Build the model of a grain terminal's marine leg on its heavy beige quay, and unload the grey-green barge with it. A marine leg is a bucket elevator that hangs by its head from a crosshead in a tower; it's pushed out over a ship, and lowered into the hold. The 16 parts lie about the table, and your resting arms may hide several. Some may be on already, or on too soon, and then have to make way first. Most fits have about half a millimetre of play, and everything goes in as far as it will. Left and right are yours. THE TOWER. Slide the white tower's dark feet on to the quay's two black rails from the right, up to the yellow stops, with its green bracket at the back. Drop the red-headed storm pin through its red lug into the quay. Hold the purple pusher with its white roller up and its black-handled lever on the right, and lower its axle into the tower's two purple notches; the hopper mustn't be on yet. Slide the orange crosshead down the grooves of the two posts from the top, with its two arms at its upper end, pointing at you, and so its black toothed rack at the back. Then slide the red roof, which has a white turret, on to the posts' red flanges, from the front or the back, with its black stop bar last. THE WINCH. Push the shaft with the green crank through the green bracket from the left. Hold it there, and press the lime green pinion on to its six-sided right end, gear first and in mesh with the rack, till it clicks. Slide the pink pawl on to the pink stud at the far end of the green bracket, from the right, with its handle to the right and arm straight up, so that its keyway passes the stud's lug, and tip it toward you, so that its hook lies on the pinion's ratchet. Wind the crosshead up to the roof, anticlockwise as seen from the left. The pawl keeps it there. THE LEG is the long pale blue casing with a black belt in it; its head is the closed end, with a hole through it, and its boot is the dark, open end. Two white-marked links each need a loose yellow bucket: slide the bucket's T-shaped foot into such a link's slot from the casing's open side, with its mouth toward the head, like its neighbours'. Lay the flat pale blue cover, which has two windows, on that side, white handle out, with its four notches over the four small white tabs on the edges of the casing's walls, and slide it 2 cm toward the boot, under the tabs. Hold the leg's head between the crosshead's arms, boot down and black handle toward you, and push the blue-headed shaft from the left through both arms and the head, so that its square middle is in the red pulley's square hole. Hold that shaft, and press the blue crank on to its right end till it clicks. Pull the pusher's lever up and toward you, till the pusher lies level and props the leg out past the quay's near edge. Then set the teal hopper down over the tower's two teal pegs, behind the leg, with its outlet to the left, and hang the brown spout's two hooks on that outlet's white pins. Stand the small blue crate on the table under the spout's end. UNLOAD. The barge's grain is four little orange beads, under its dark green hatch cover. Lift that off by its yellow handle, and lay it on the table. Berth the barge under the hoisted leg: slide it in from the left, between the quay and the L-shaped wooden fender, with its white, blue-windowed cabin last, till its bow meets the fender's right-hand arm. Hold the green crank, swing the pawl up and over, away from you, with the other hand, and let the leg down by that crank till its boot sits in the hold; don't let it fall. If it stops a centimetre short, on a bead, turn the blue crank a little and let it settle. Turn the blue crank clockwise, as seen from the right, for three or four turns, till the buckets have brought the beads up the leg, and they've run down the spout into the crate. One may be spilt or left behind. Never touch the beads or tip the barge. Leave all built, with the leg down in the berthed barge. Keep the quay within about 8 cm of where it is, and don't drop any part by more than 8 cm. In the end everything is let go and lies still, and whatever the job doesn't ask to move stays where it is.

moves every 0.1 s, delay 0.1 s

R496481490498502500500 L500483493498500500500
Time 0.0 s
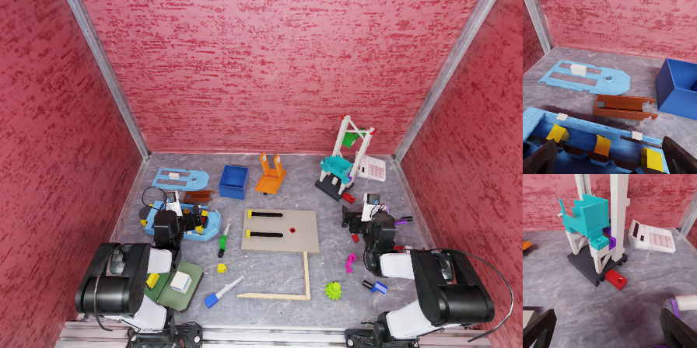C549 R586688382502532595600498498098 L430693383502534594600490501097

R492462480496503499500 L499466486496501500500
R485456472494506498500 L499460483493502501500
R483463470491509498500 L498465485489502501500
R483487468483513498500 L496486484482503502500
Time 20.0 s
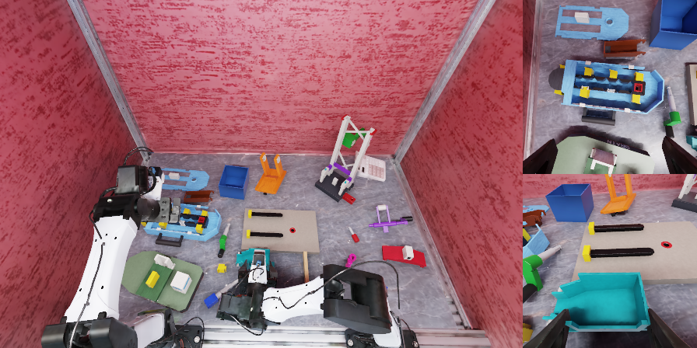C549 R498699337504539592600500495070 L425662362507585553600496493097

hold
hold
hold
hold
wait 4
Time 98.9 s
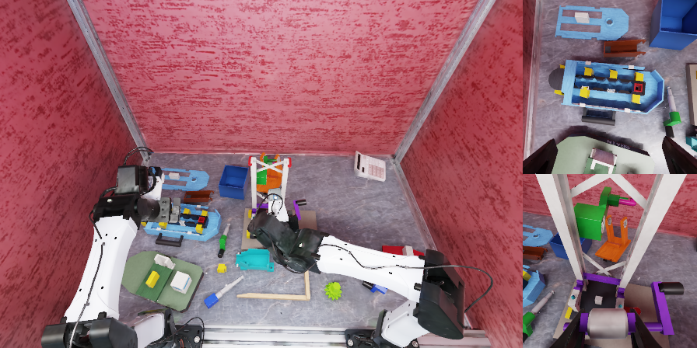C549 R509661362496545589599488511040 L425662362507585553600496493097

R492499522518511511490
R495490518517510511490
R499487516515509510490
R500482514515509510490
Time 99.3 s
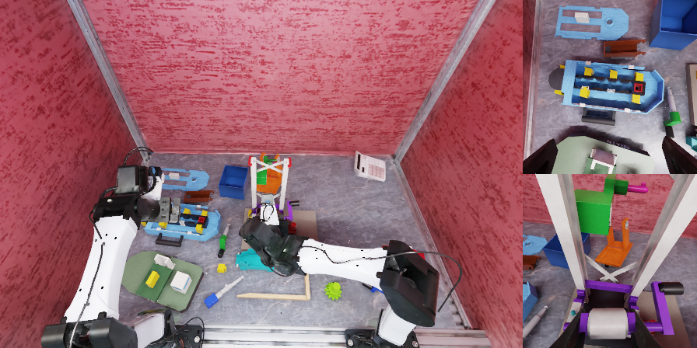C549 R505670367500537593599488505040 L425662362507585553600496493097

R501484515514508510490
R502490515512508508490
R504489512510507507490
R506492511508506505490
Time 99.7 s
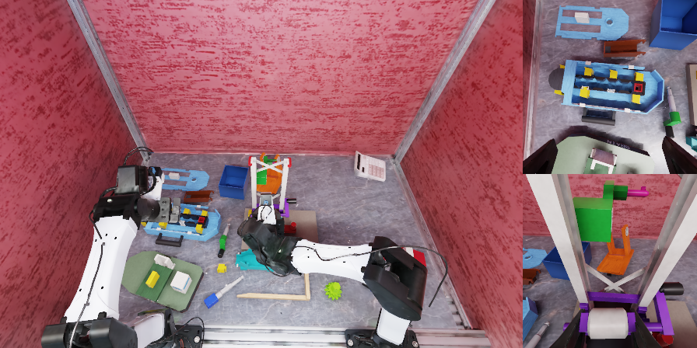C549 R504672371502530595600493500040 L425662362507585553600496493097

R506490508507505505490
R506491507507504504490
R506492506506503503490
R506494505505503502490
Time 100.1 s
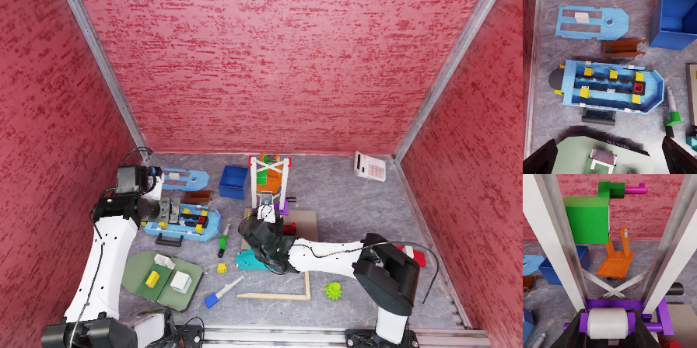C549 R504673374503527596600496498040 L425662362507585553600496493097

R506496505504503501490
R506498505503503500490
R505497503503502500490
R505495500
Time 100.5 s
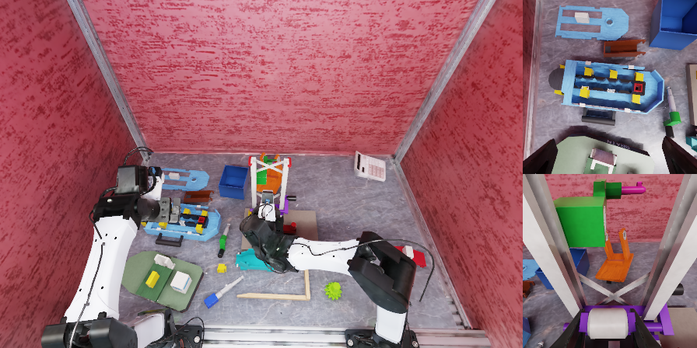C549 R504674376504526597600498496040 L425662362507585553600496493097

R505495500
R505496500
R505495500
R505495500
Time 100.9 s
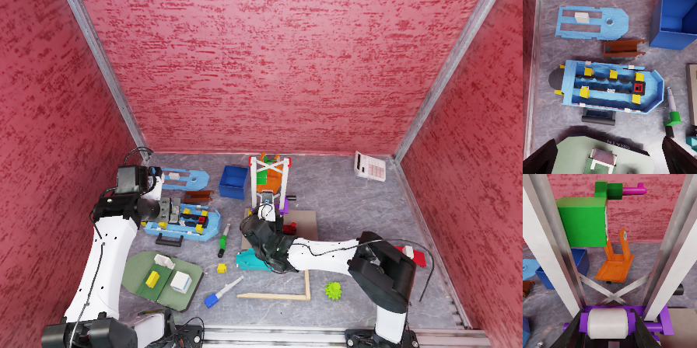C549 R504674376504525597600497497040 L425662362507585553600496493097

R505496500
R505496500
R505494498
R505493496
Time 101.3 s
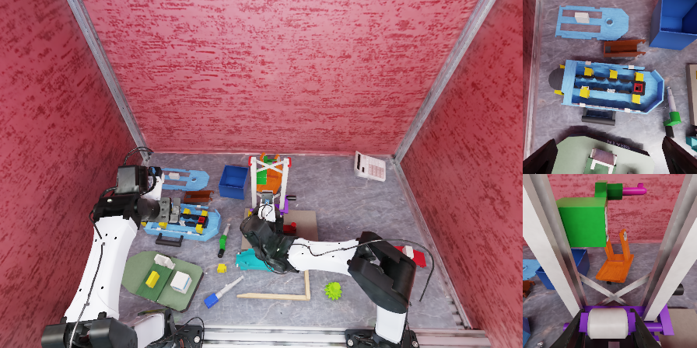C549 R504674376504525597600497497040 L425662362507585553600496493097

R505492494502502499490
R505490492502503499490
R505490492502503499490
R506490493502503499490
R506490494502502499490
R505491494
R505492495
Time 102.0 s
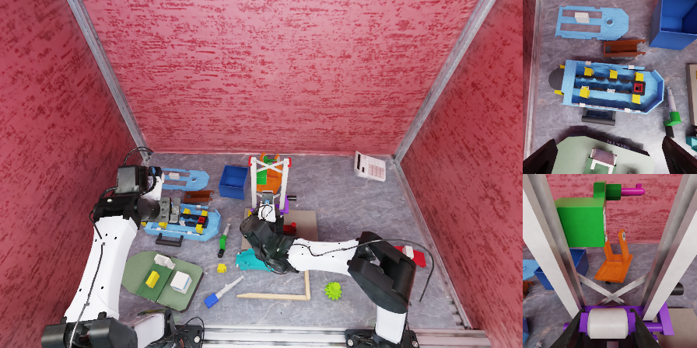C549 R504674376504525597600497496040 L425662362507585553600496493097

R505494496
R505497498
R504499499
R504498499
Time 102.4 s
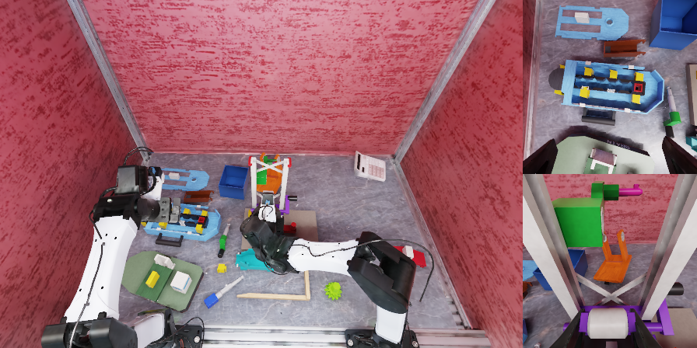C549 R505674375505524597600497495040 L425662362507585553600496493097

R503498498
R502498498
R502498498
R502498498
R502498498
R502498498
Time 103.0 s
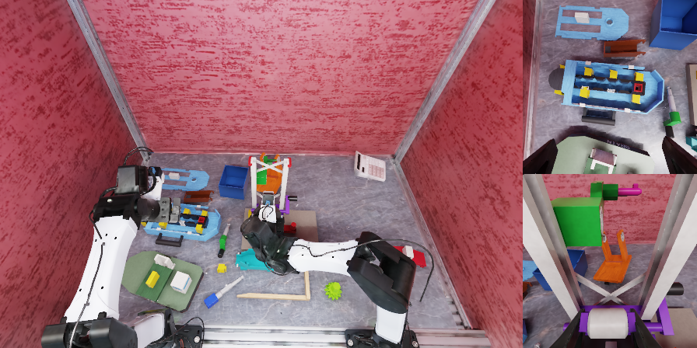C549 R505674375505524597600497495040 L425662362507585553600496493097

R501494500
R501494500
R501494500
R501494500
R501494500
R501495500
R501495500
R501495500
R501495500
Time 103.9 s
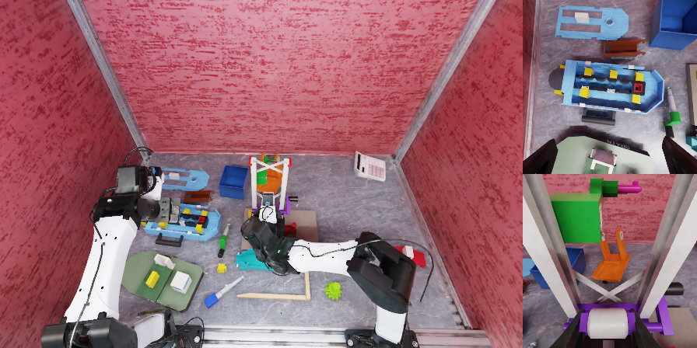C549 R505675375506524597600495495040 L425662362507585553600496493097

R500496500
R500497500
R500497500
R500497500
R500497500
R500497500
R500497500
R500497500
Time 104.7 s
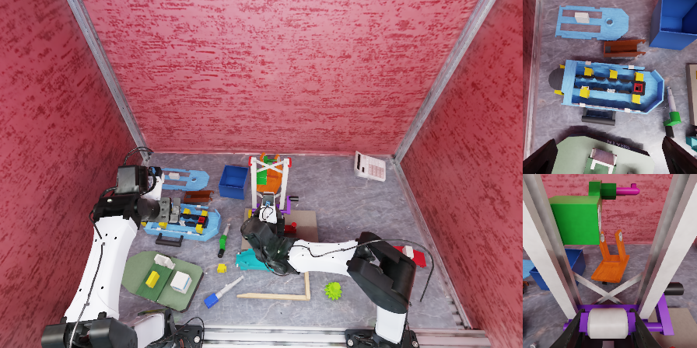C549 R506674375506523597600495495040 L425662362507585553600496493097

hold
R498500500
R498502500
R498502500
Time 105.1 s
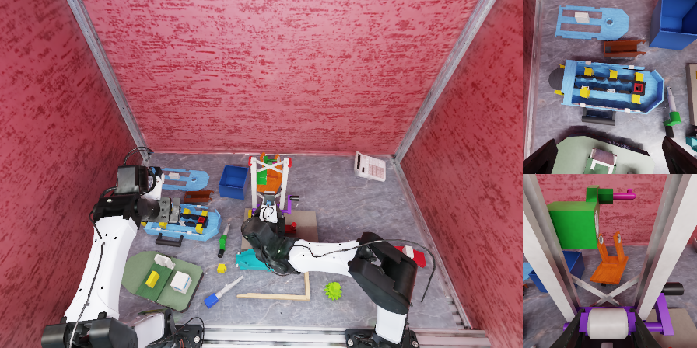C549 R506673375507523597600495494040 L425662362507585553600496493097

R497499499
R497495499
R497492498500499502490
R496488498
R495489499500499503490
R495492500
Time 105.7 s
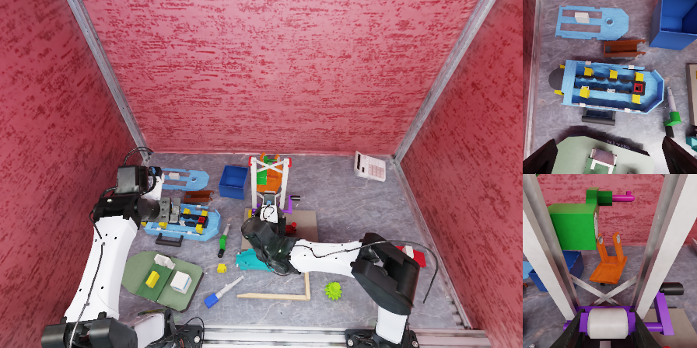C549 R507672374507523597600494494040 L425662362507585553600496493097

R494497501
R494500501501499503490
R493502501501499504490
R493505501501499504490
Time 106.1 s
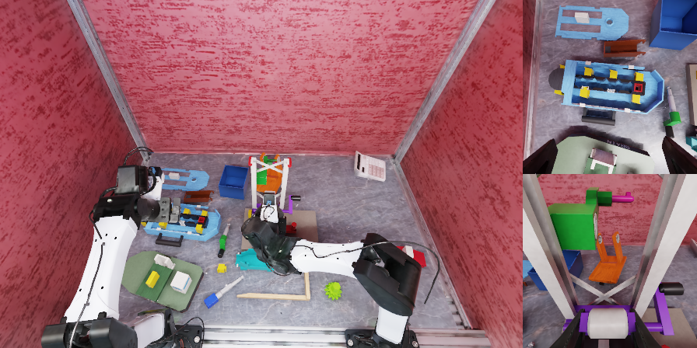C549 R507672374507523597600494494040 L425662362507585553600496493097

R494506501501499503490
R494507501
R495508501
R496509501
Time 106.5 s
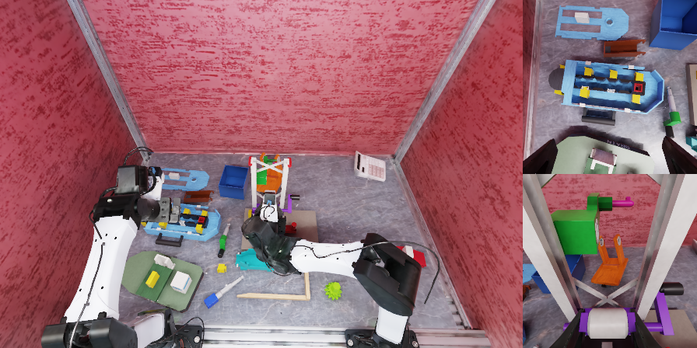C549 R506671374507522597600496494040 L425662362507585553600496493097

R496510500
R496510500
R496510500
R497509500
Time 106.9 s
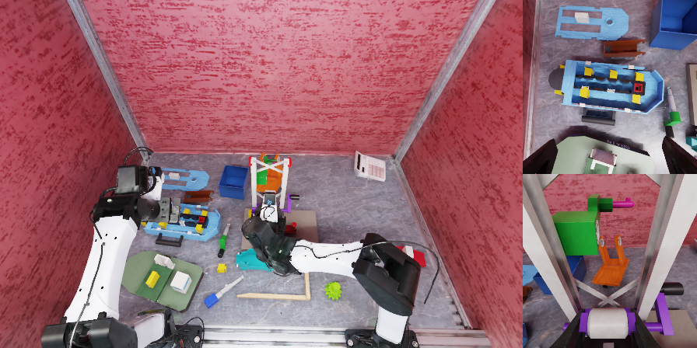C549 R506671374506522597600497494040 L425662362507585553600496493097

R498507501
R499504500
hold
hold
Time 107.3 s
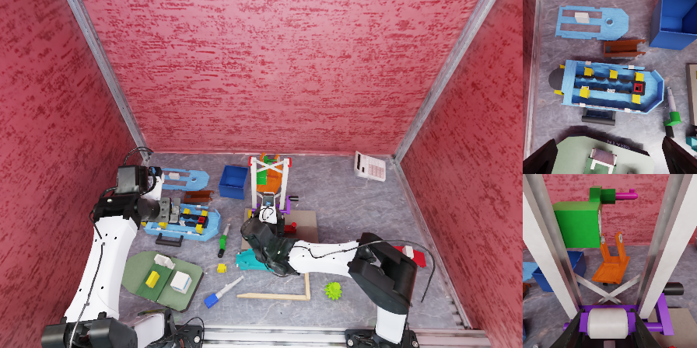C549 R505673374506522597600496495040 L425662362507585553600496493097

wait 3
R500502500
R499504500499500499490
R499505501
R499505501
R500505501
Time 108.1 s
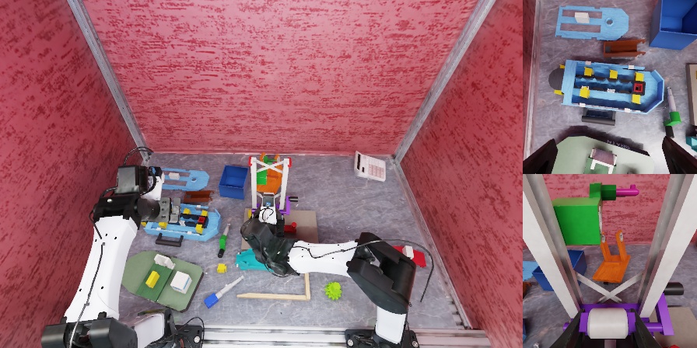C549 R505674374506523597600497495040 L425662362507585553600496493097

R499507501
R499510501
R499513500
R500513500
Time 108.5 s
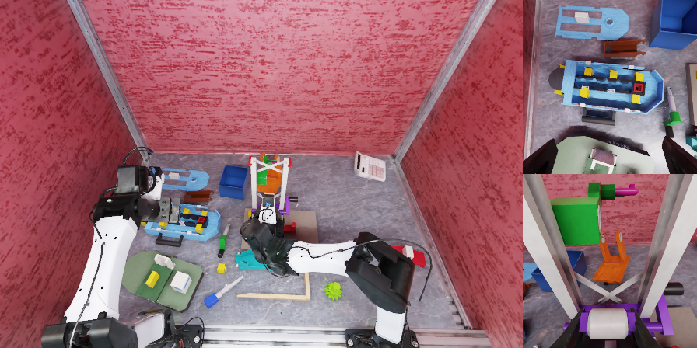C549 R505674375506522597600497494040 L425662362507585553600496493097

R499511499
R499510499498498498490
R499510499498498498490
R499510499498498498490
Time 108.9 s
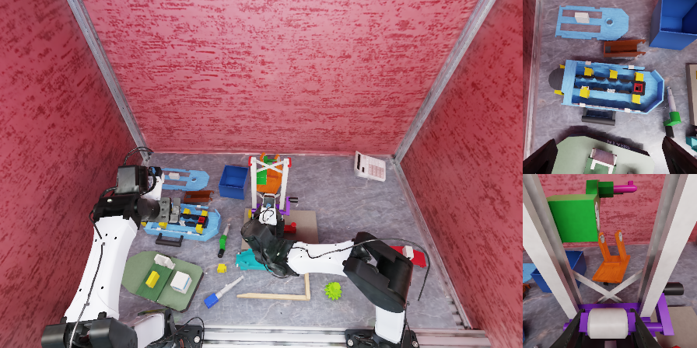C549 R506675375507521598600499494040 L425662362507585553600496493097

R499510500497498497490
R499509500497498497490
R499509500497499497490
R500509500498499497490
R500503500498499497490
R500498499498499497490
R500493499498499497490
R500488499498499497490
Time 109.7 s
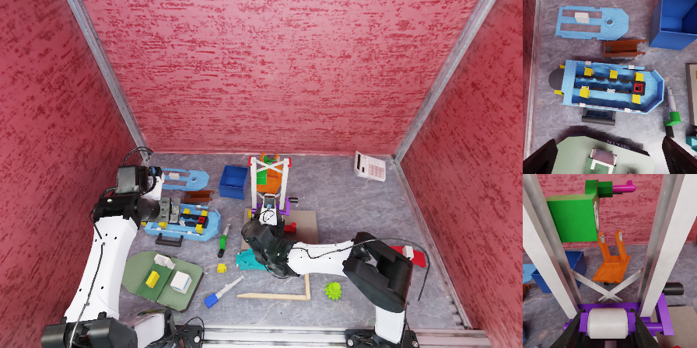C549 R506675375506521598600499494040 L425662362507585553600496493097

R500488499498499497490
R500489499
R501491499
R501493499
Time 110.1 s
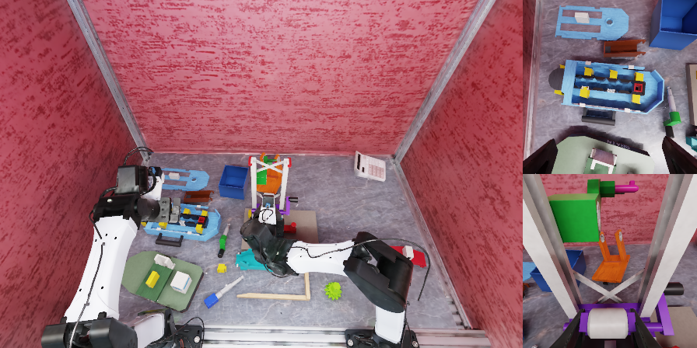C549 R505675375507522597600497494040 L425662362507585553600496493097

R501493499
R501493499
R501493499
R501493499
R501493499
R501493499
R500489499
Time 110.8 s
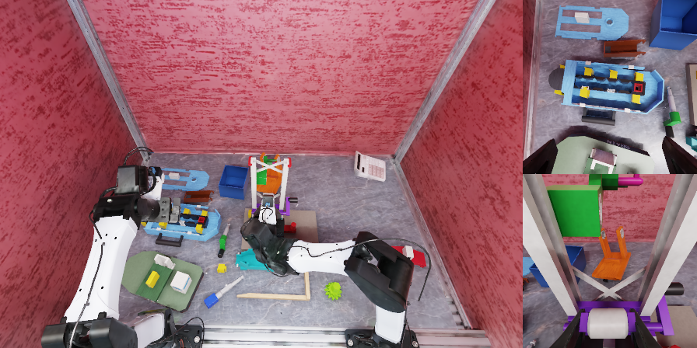C549 R505676375505524597600495496040 L425662362507585553600496493097

R500489499
R500489499
R500489498
R499489497
R499489497
R499489497
R499490497
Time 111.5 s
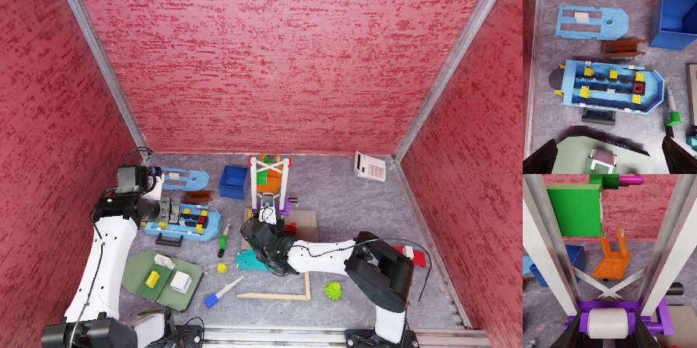C549 R505676375505525597600495496040 L425662362507585553600496493097

R500492498
R499493498
R499494498
R499496498
R500499498
R499501498
R499504498502501502490
R499505498
R499505498502501502490
R499505498
R499505498
R499505498
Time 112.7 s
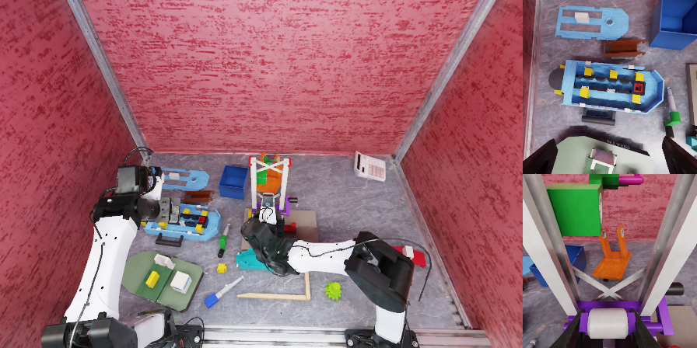C549 R505676375505525597600495496040 L425662362507585553600496493097

R499504498
R499504499
R499503499
R499502499
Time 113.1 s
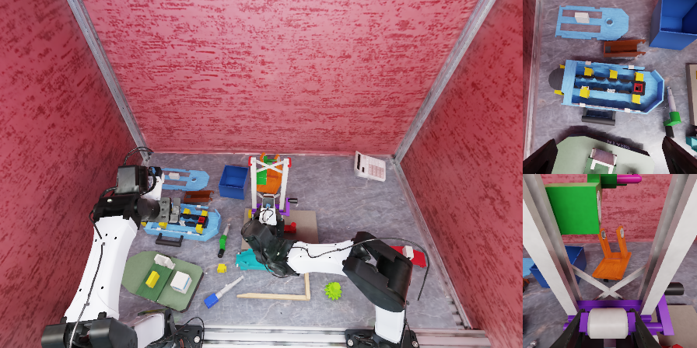C549 R505677375505523597600497495040 L425662362507585553600496493097

R499502499
R499502499
R499502499
R499502499
R500502499
R499502499
R499502499
R500502499
R500501502494499500490
R500500504489499500490
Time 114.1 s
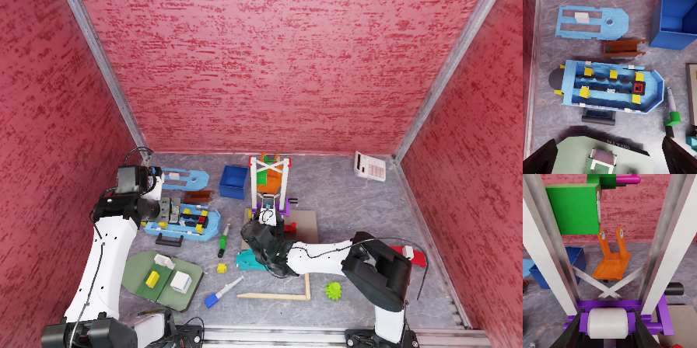C549 R505677375506523597600497495040 L425662362507585553600496493097

R500499506484499500490
R501498507480499500490
R501499506484499501490
R502500504489499502490
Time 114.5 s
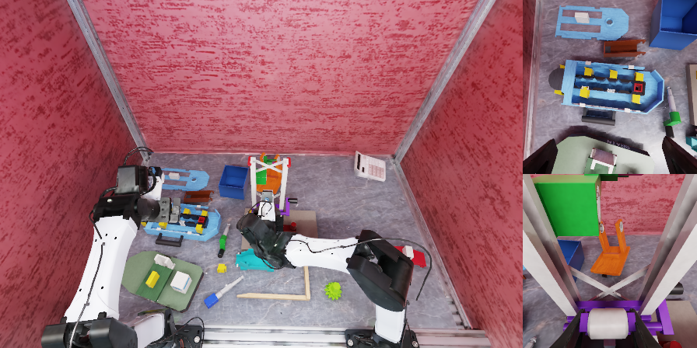C549 R505677376507532595600495494040 L425662362507585553600496493097

R502500502494499502490
R502499501495499502490
R502499501496499502514
R502499501496499502514
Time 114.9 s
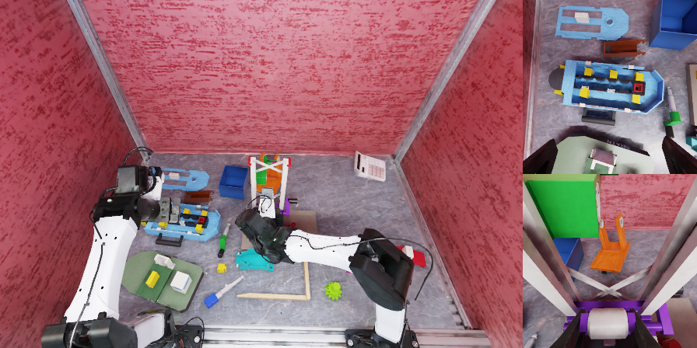C549 R505676377508537593600494494040 L425662362507585553600496493097

R502499501496499502513
R503494504
R505490507
R503488507502502503500
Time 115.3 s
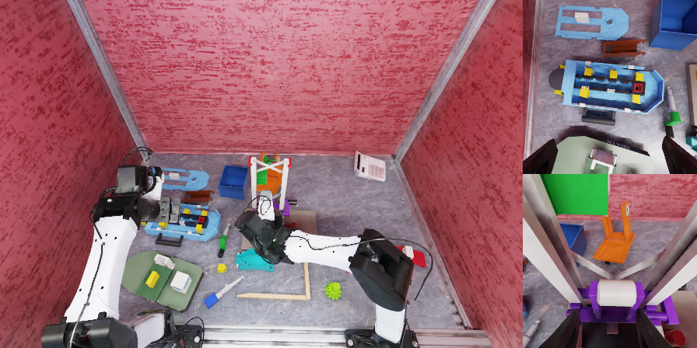C549 R504680375504543590600494498052 L425662362507585553600496493097

R503486507503502503500
R502487506503501502500
R499481490503501502500
R498476476503500502500
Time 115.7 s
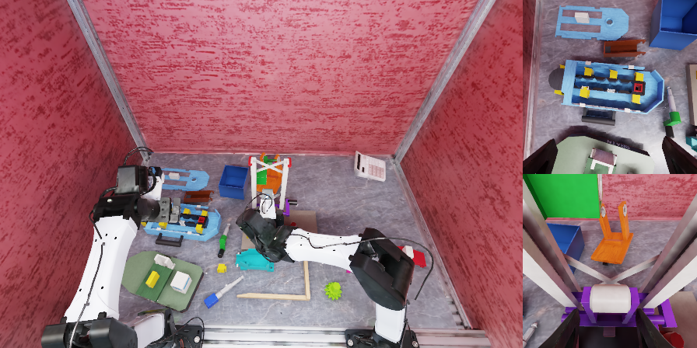C549 R505680377505543590600494497052 L425662362507585553600496493097

R508471472502498502500
R518470473502496502500
R536478486500494500500
R543487496499491498500
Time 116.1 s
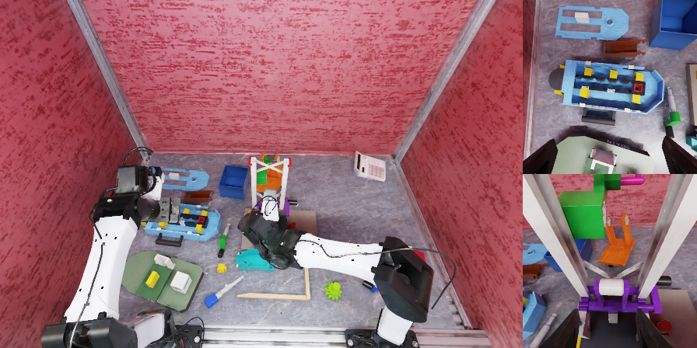C549 R507669369499541591600500500052 L425662362507585553600496493097

R543492503498488497500
R526496503499488497500
R520494502499486498500
R520494503499484498500
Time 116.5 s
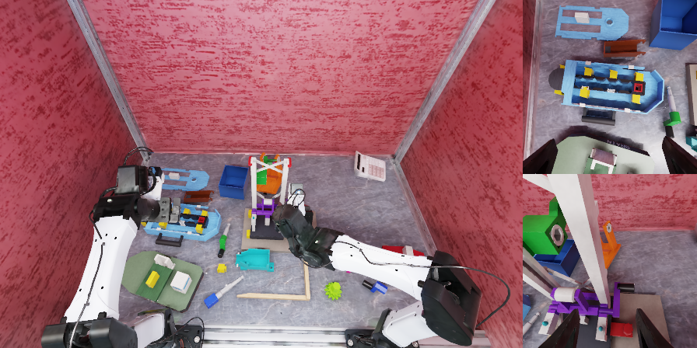C549 R522664370496542591600501504052 L425662362507585553600496493097

R529493503498482498500
R522493502499486499500
R516495507500481499500
R514503512500477498500
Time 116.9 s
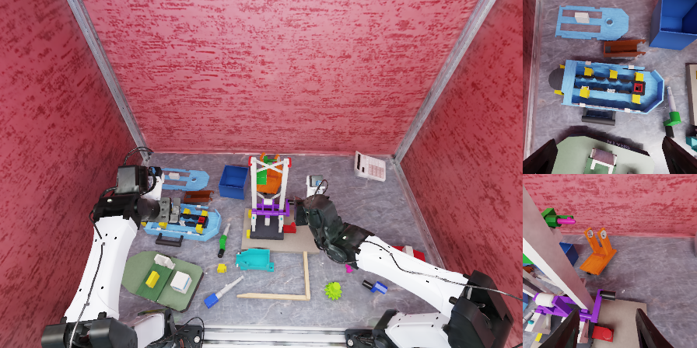C549 R533658372485541590599503515052 L425662362507585553600496493097

R512509511499480497500
R500512517501478499500
R482515522504475500500
R480520528505475500500
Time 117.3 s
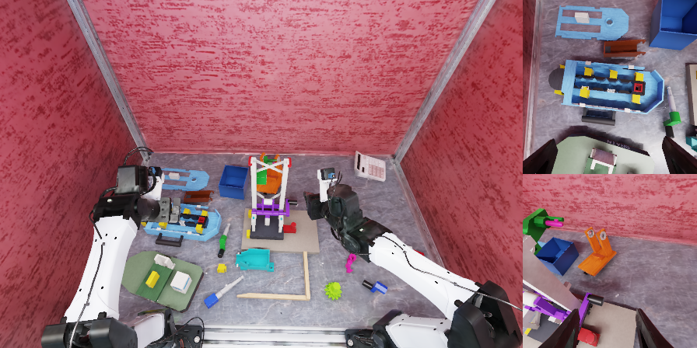C549 R540658378473542587596504528052 L425662362507585553600496493097

R481527533505476500500
R478524533506476501500
R476517535508475502500
R478505527509480502500
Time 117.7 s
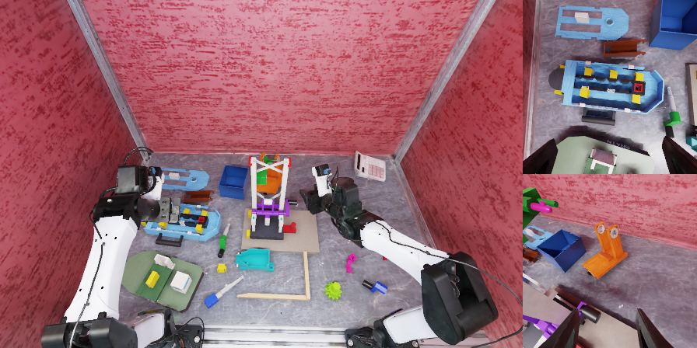C549 R539669388459543580590504544052 L425662362507585553600496493097

R478500529511480503500
R478502531511480503500
R480510538510479503500
R485513527507483502500
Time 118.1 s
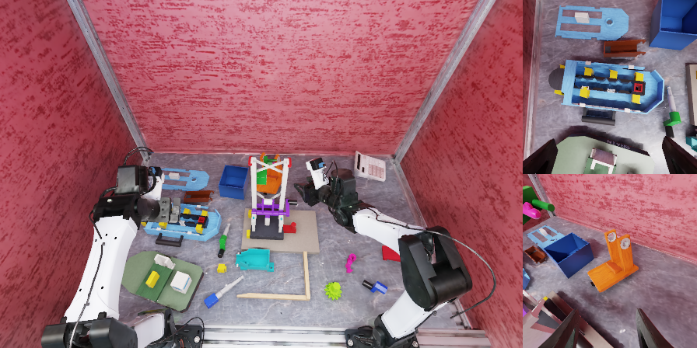C549 R536671399445538575582504558052 L425662362507585553600496493097

R484514524507482501500
R482512526508480502500
R482515535509478502500
R487517524506483501500
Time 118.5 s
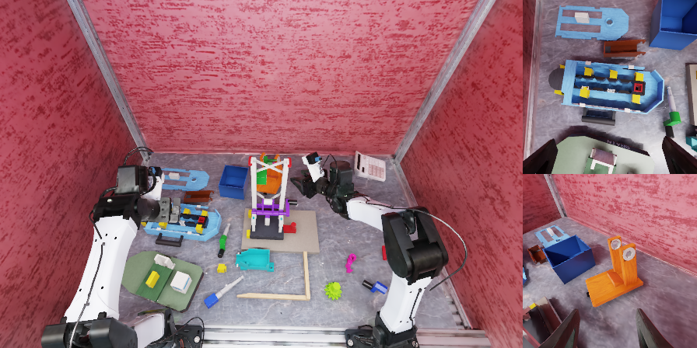C549 R533675407436534569574503567052 L425662362507585553600496493097

R487521521505482501500
R484521522506481501500
R483523529506480502500
R489527520503484501500
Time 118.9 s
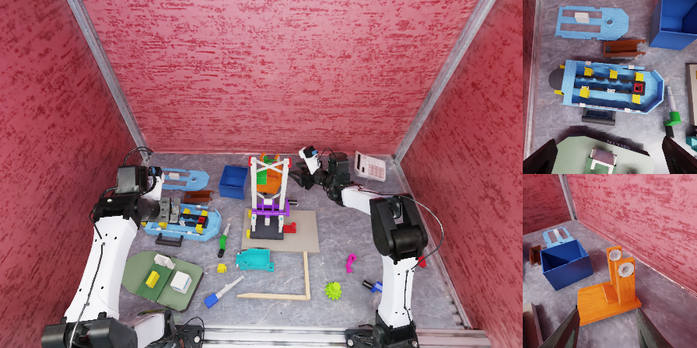C549 R531678420425528560562500578052 L425662362507585553600496493097

R491529513501485500500
R490526509501485500500
R490523510501486500500
R492526508500488500500
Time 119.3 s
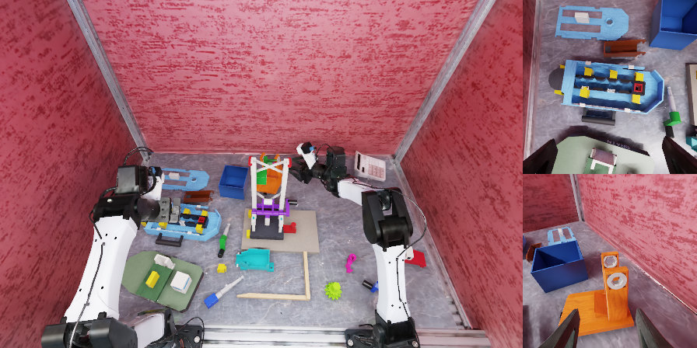C549 R530682427419525553554497584052 L425662362507585553600496493097

R494528504498490499500
R495528502498491499500
R495527501497492499500
R496526501498492500500
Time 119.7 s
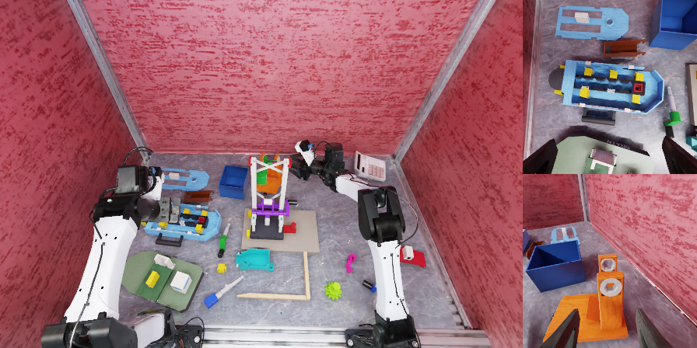C549 R528683431415523547548495588052 L425662362507585553600496493097

R496526502498493500500
R497527502497493500500
R497526499497494499500
R497525496497495499500
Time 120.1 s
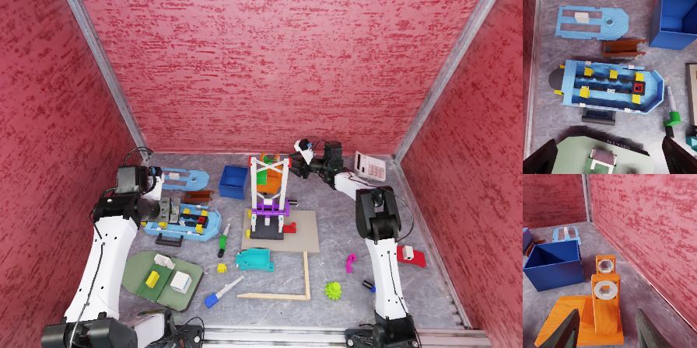C549 R528684434413522544544494590052 L425662362507585553600496493097

R498524494497496499500
R498522495497496500500
R498522495497497500500
R498522496497497500500
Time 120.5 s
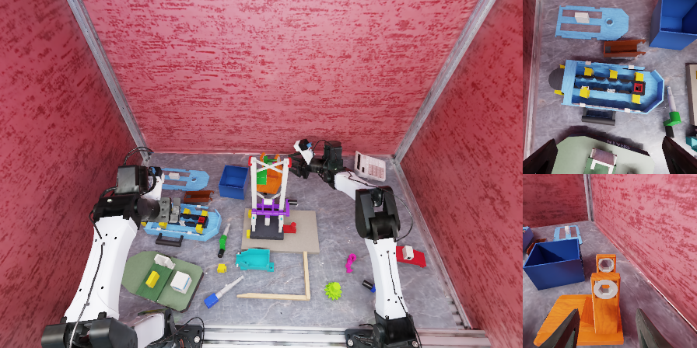C549 R528685434412522543543494590052 L425662362507585553600496493097

R498520496497497499500
R499514497
R499504499
R499496500
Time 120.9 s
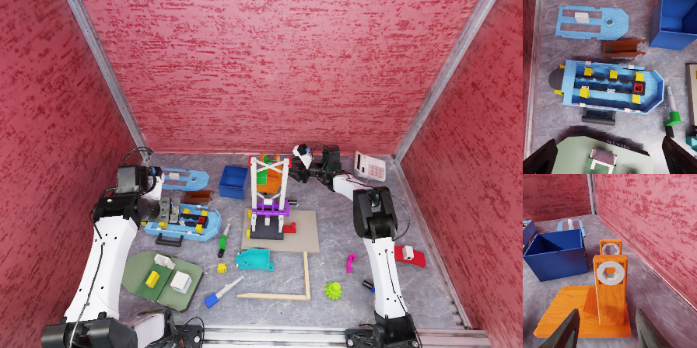C549 R527692432411525539540498592052 L425662362507585553600496493097

R500494501
R500497500
R500498500
hold
R500498500
hold
hold
R500498500
R500498500
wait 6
R493500504
R487502508501501500500
R483503510
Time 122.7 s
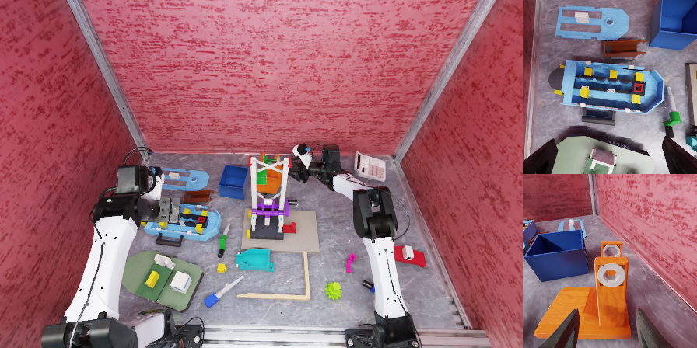C549 R527690433411524539540496592052 L425662362507585553600496493097

R482511509
R483521506496501500500
R485524505495502500500
R489522505495502500500
